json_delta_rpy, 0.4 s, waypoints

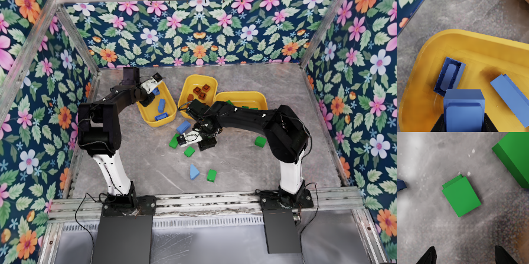R 241 24 60, -2 26 -96, 96 29 6, 56. L 494 249 89, 59 -20 -78, -68 -65 -34, 31. Camera -156 36 896, 48 -1 -88, -4 -100 -1

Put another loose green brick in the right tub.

{"right": {"position": {"x": -8.6, "y": 25.7, "z": -3.9}, "rotation": {"roll": 0.5, "pitch": 0.3, "yaw": 17.4}}, "left": {"position": {"x": 13.8, "y": 8.1, "z": -22.5}, "rotation": {"roll": -3.8, "pitch": -5.0, "yaw": 12.2}, "grip": 0.00}}
